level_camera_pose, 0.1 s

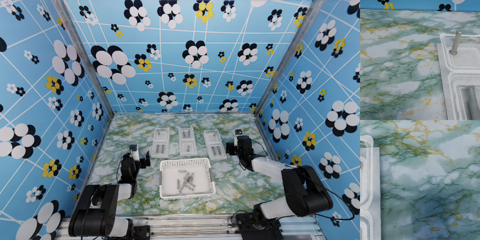R 341 790 496, 7 63 78, 100 -8 -3, 81. L -222 776 429, 3 34 94, 100 -5 -2, 93. Camera 878, 1 75 66, 100 -1 0
R585698374507563578600492497081 L444694357503534594600495498093

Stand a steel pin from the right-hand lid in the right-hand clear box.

R582699372505575566600493501044 L454689356514526596599493487070
